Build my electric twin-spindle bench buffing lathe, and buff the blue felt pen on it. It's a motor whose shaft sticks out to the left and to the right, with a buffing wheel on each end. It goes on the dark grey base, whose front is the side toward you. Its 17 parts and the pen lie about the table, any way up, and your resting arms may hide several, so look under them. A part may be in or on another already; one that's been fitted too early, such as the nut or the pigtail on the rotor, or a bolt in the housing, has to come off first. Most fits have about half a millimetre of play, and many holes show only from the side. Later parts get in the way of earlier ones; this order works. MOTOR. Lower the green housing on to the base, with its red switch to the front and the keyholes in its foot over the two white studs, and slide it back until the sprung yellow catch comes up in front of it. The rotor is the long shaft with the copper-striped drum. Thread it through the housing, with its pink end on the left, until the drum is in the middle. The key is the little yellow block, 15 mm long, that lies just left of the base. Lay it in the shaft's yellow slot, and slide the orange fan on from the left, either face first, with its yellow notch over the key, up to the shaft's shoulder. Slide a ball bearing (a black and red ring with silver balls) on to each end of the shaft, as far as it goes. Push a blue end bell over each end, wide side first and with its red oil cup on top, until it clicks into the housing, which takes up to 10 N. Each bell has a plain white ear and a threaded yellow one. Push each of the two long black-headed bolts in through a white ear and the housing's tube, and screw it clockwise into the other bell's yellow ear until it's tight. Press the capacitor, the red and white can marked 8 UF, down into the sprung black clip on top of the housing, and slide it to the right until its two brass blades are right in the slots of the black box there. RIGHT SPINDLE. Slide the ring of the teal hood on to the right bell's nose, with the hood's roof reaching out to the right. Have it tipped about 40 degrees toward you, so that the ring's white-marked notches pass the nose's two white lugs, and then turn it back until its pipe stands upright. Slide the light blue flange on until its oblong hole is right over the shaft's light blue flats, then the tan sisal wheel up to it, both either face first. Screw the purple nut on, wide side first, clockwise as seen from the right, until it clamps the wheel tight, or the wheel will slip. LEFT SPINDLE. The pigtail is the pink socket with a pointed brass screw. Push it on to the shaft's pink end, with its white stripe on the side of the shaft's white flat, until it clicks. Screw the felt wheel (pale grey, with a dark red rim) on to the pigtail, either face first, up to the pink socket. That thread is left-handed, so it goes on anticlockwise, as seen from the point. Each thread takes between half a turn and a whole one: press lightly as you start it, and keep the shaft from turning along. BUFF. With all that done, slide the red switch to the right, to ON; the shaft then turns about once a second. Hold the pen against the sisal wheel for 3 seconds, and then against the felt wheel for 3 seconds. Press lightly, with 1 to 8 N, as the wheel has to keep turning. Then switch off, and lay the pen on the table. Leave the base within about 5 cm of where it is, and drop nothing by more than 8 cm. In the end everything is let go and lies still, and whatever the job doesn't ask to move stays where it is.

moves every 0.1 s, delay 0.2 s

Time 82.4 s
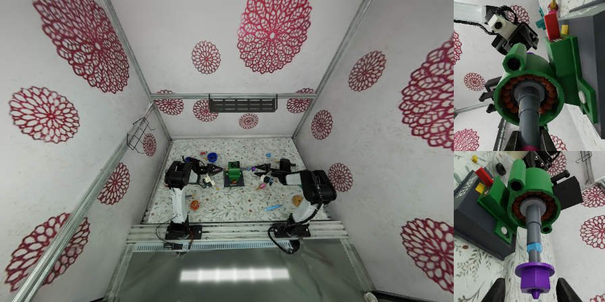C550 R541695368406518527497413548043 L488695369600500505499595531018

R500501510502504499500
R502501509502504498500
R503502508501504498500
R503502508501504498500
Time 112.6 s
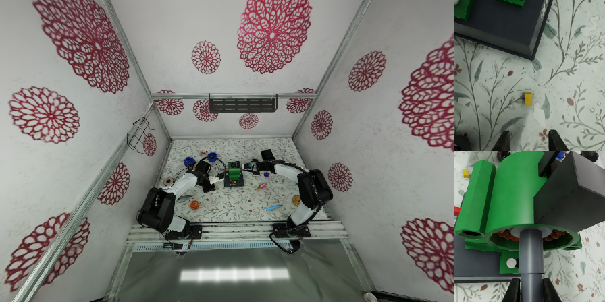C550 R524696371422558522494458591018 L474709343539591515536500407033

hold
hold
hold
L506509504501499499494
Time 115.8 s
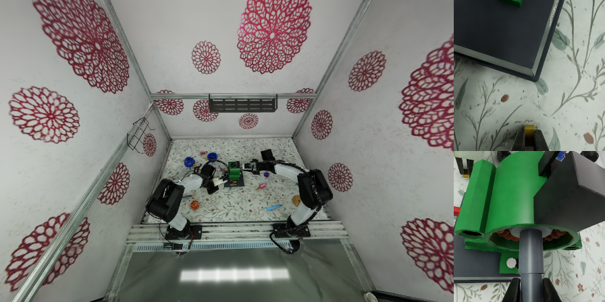C550 R524696371422558522494458591018 L479720345539591515536500407008

hold
L497488496498501501493
L495475492497502502493
L499451500500506502493
L505429512505509501493
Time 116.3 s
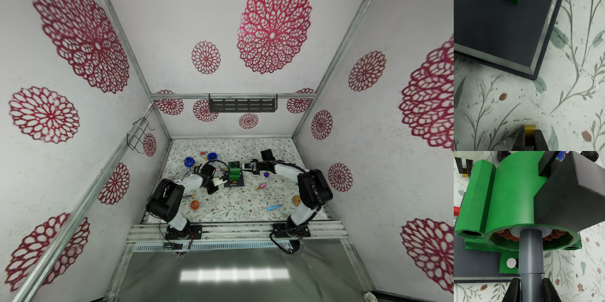C550 R524696371422558522494458591018 L478719344538592511536497407008

L512416526510512499493
L514417530511515499493
L513436527509516501493
L513455526507516502493
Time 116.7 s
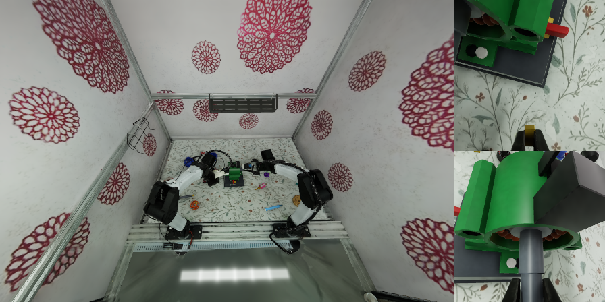C550 R524696371422558522494458591018 L483694354540590517527506404008

L511483522505514503493
L510496522505512502493
L514505518505510500493
L520508517505508499493
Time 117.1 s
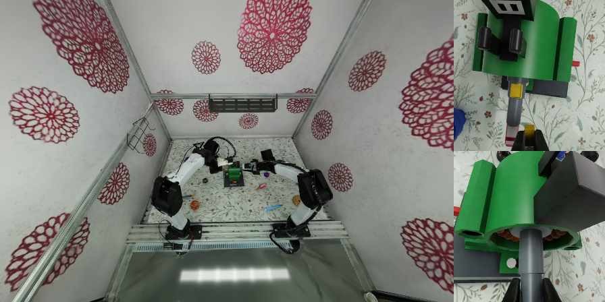C550 R524696371422558522494458591018 L487686363540590517514513402008

L523506512505506498493
L524502511506505497493
L518495510507504497493
L511490511507502496493
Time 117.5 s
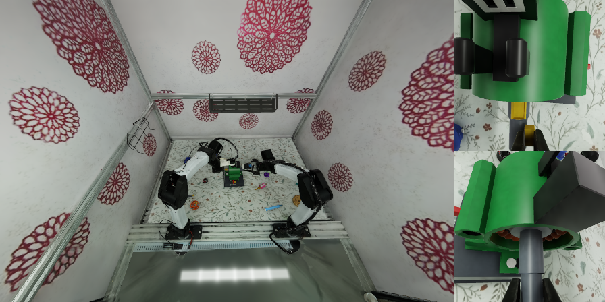C550 R524696371422558522494458591018 L491692365539591512508510401008

L507488511507501497493
L507488511507501497493
L507488510507501497493
L506488511507501497493
L506488510506500497493
L505490509506500497493
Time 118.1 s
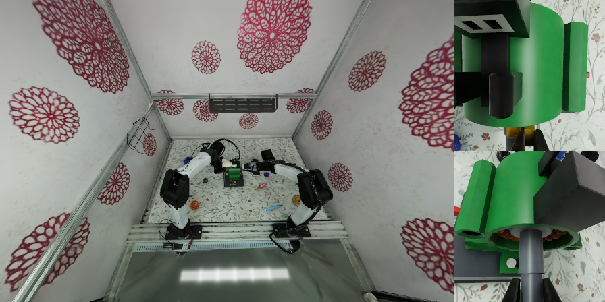C550 R524696371422558522494458591018 L493693365539591513506511401008

L503492507505500498493
L499497501
L497499497
L497499496
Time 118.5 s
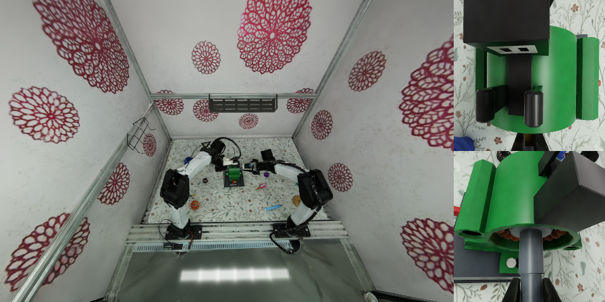C550 R524696371422558522494458591018 L495690369542589518506517402008

L497499496
L497499496
L497499496
L498500496
L498501496
L498502497
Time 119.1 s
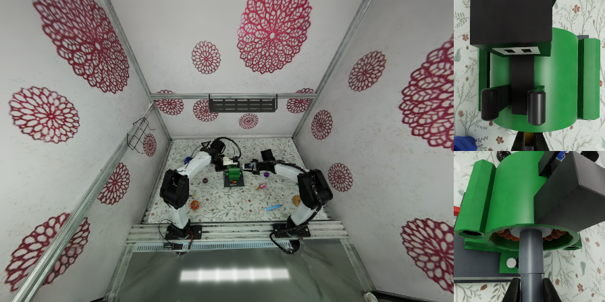C550 R524696371422558522494458591018 L494690369542589519506518402008

L498503497
L499502498
L500502498
L500502499
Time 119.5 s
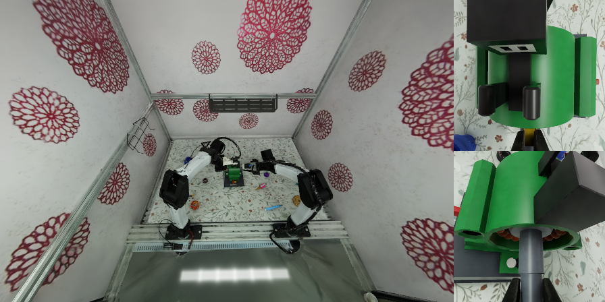C550 R524696371422558522494458590018 L494690368541589518506517402008

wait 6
L500501501
L501502502
L500504503
L499506504
L499508504
L500509504
L501506505
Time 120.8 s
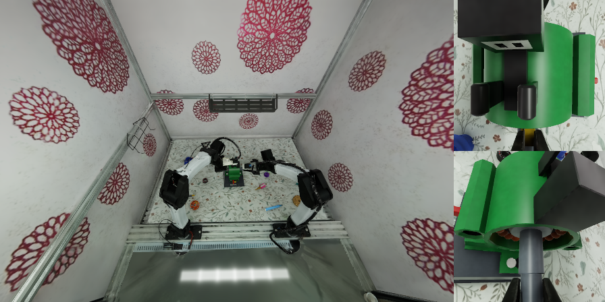C550 R524696371422558522494458590018 L494691367541590517506516401008

L501504506
L501504506
L501504506
L501504506
L501504505
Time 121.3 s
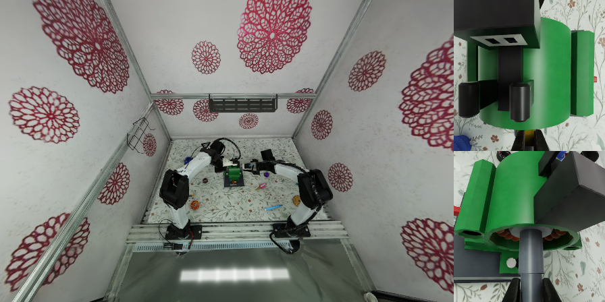C550 R524696371422558522494458590018 L494691367541590517506516401008

L501504504
L501505502
L500505500
L500504500
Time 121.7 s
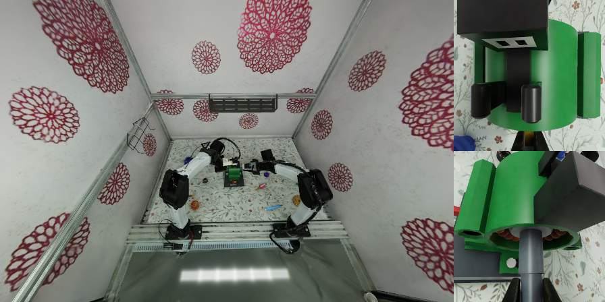C550 R524696371422558522494458590018 L494691369541589519506518402008

L500503500
L500503500
L500503500
L500503500
L500503500
L500503500
L500503500
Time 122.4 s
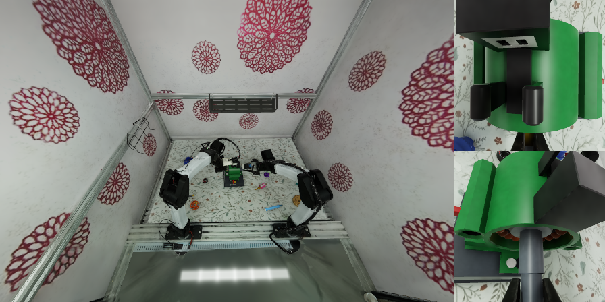C550 R524696371422558522494458590018 L494691369542589518506517402008

L500503500
hold
hold
L500500501500500500514
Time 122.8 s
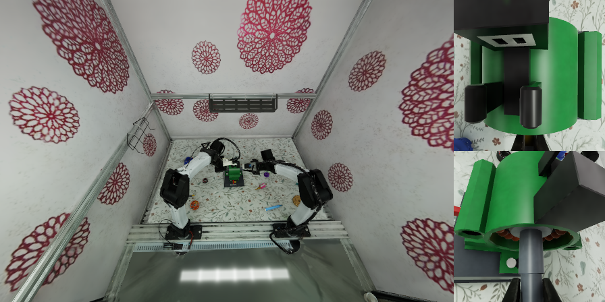C550 R524696371422558522494458590018 L494692368542589517506516401008

L500500501500500500506
hold
L500496500
L500496500
L500496500
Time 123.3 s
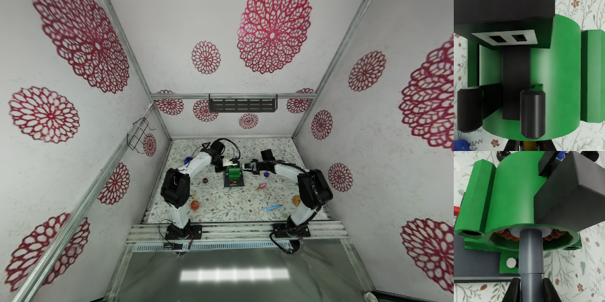C550 R524696371422558522494458590018 L494693369542589516506515401018

L500496500501500500506
L500496500
L499497499
L499497498
L498492497500500500500
L496487496
L491482494500502500500
L486477493
L474471491
L467464491501501499514
L469461491502500498500
L475462492502500497494
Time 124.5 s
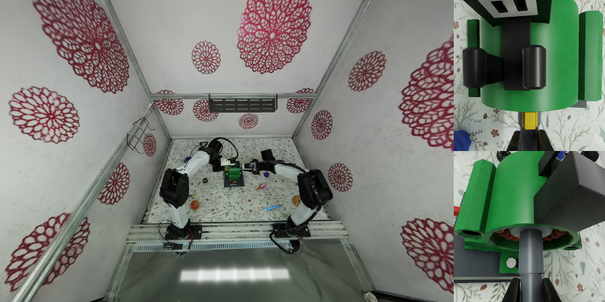C550 R524696371422558522494458590018 L487691368539591515506514401020

L488472490501502496486
L497480490500503496492
L502485490500503496500
L504485491500502496500
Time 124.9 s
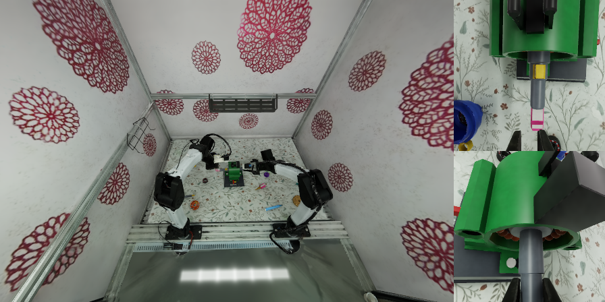C550 R524696371422558522494458590018 L480685368538591517508516402014

L504484493501502496500
L504484493501502496500
L504485494501502496500
L503489496501501497500
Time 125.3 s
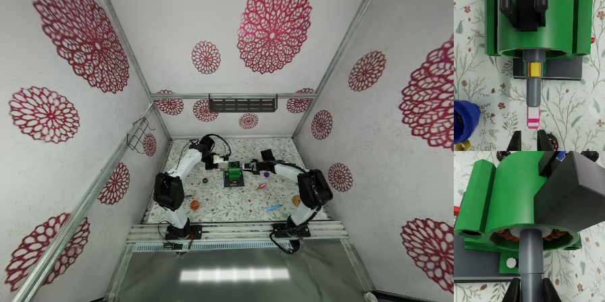C550 R524696371422558522494458590018 L480684367539591516507515401014

L502495498
hold
L501502501
L500502501
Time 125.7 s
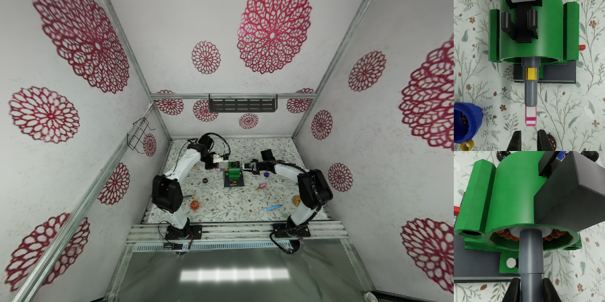C550 R524696371422558522494458590018 L481681366542589517506516401014

L500502501
L500502501
L500502501
L500502501
L500502501
L500502501
L500502501
L489510491500500509540
L478517481500499517540
L463528463498499527540
L454533446496499533522
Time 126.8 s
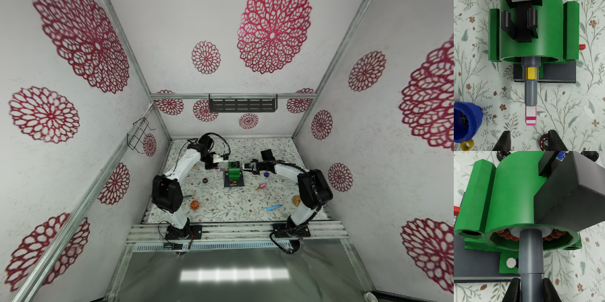C550 R524696371422558522494458590018 L479682365538591517506516402053

L448534437496499536512
L444535435496499538500
L443537434496498539500
L442537434496498539500
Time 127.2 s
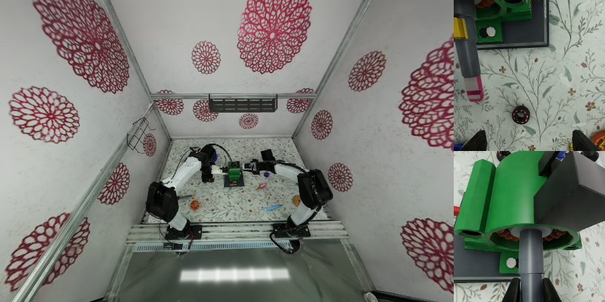C550 R524696371422558522494458590018 L469692347510599512499512401074

L445536436496499537500
L447533439496500535500
L456525452497501529500
L462519462497501524500
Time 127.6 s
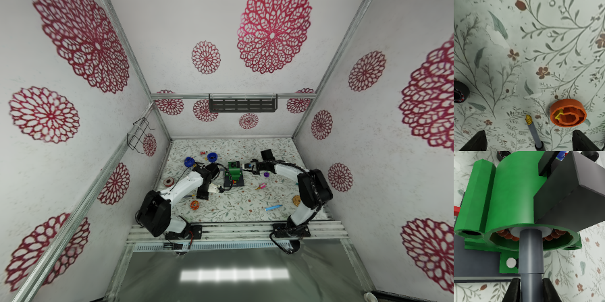C550 R524696371422558522494458590018 L457704326479597506492504400074

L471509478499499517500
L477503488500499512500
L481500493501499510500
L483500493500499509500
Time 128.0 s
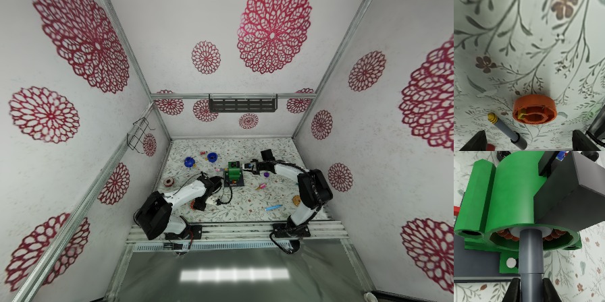C550 R524696371422558522494458590018 L452709318466594504490500401074

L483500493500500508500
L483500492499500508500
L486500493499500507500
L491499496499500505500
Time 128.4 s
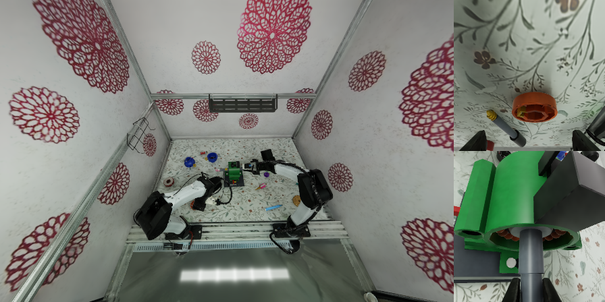C550 R524696371422558522494458590018 L450709317462593504490501400074

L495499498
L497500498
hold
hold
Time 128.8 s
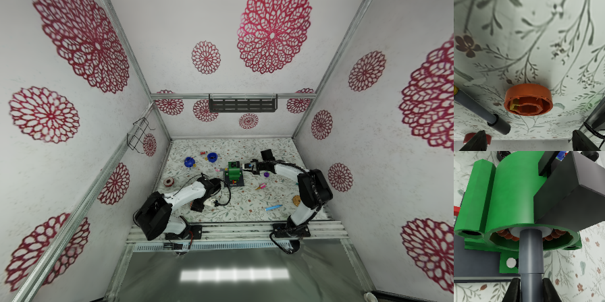C550 R524696371422558522494458590018 L448709316459591504490500400074

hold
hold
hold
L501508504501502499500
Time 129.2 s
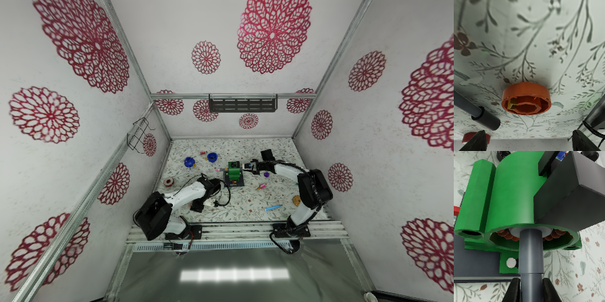C550 R524696371422558522494458590018 L447709316458591504490500400074

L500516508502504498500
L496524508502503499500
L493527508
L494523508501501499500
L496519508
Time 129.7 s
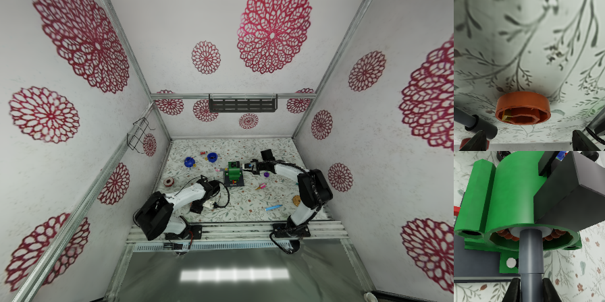C550 R524696371422558522494458590018 L445714315457590504489499401074

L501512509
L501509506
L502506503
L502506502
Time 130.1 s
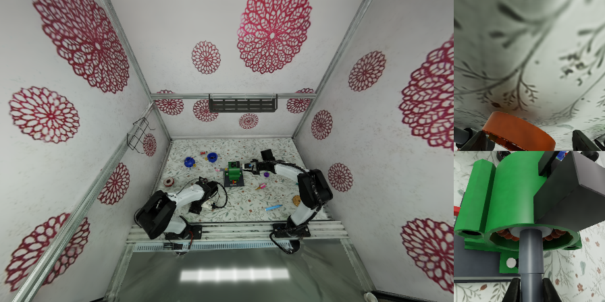C550 R524696371422558522494458590018 L443718317457590506488501401074

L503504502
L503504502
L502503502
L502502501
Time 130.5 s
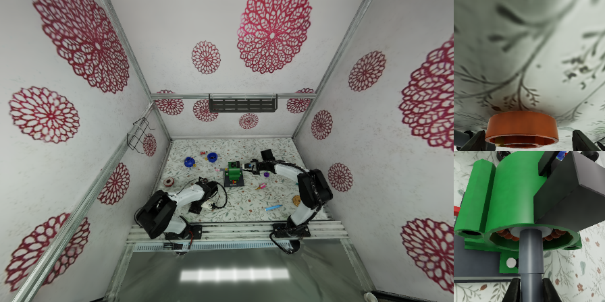C550 R524696371422558522494458590018 L443718317457590506488500401074

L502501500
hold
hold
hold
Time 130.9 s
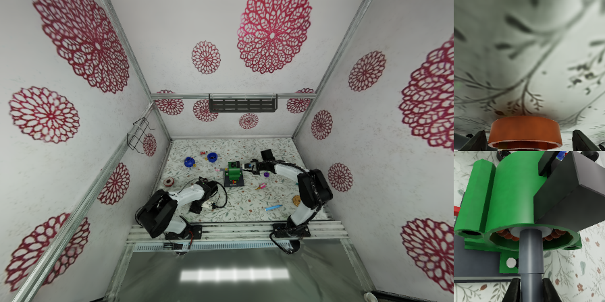C550 R524696371422558522494458590018 L444719317459591505488500401074

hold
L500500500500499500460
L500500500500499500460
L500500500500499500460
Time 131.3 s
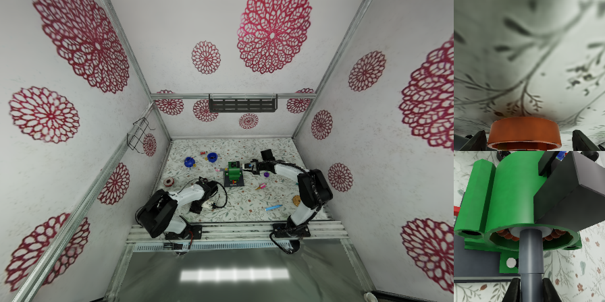C550 R524696371422558522494458590018 L444719317459591505488500401056

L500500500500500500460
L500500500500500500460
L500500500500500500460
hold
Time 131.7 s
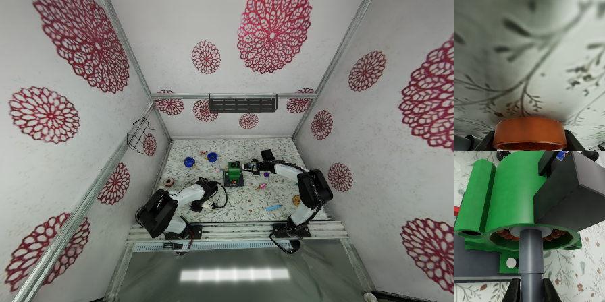C550 R524696371422558522494458590018 L444719317459591505488500401055

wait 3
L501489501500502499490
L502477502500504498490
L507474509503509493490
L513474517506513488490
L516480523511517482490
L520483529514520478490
